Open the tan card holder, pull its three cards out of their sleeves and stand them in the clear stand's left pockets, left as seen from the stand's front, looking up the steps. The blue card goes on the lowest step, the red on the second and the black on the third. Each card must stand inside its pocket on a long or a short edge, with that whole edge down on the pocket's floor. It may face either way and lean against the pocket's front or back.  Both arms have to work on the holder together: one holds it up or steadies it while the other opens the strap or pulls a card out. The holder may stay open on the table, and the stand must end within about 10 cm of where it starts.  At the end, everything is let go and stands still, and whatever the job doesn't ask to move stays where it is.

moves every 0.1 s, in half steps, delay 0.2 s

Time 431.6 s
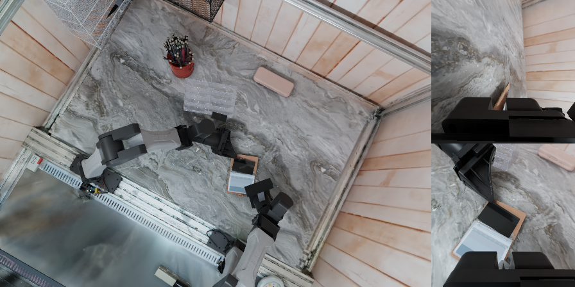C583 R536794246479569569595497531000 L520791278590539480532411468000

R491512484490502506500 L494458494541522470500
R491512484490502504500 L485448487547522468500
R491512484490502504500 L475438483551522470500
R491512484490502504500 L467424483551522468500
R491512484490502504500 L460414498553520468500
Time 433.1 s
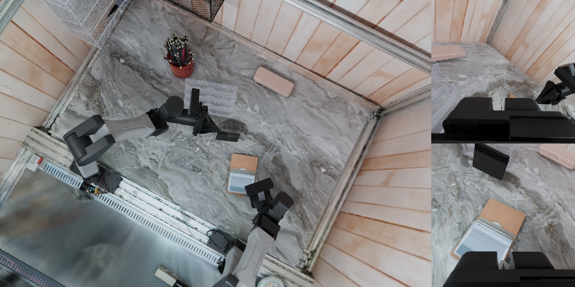C583 R536794246479570569595498531000 L503772300597520487498455411000

R491512484490502504500 L447462522535512486500
R491512484492502504500 L447456526539512484500
R491512484492502504500 L451460518533512485500
R491512484490502504500 L449458522537512484500
R491512484490502504500 L447458524539512484500
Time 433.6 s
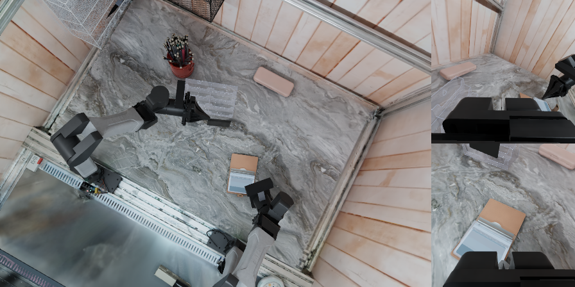C583 R536794246479570569595498531000 L494768310598517490495473404000

R491512484490502504500 L455460514535512484500
R491512484492502504500 L451456522535510484500
R491512484492502504500 L451454524537510484500
R491512484490502504500 L457458518533510485500
R491512484490502504500 L457462522531508487500
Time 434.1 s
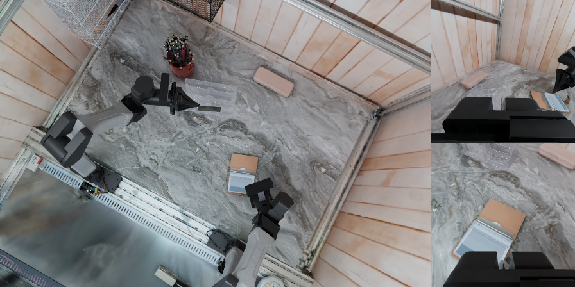C583 R536794246479570569595498531000 L485763320599512493494493400000

R491512484492502504500 L463466516529510487500
R491512484492502504500 L467470513526510489500
R491512484492502504500 L474472505522510489500
R491512484492502504500 L488480501516510491500
R491512484492502504500 L498486498512510493500
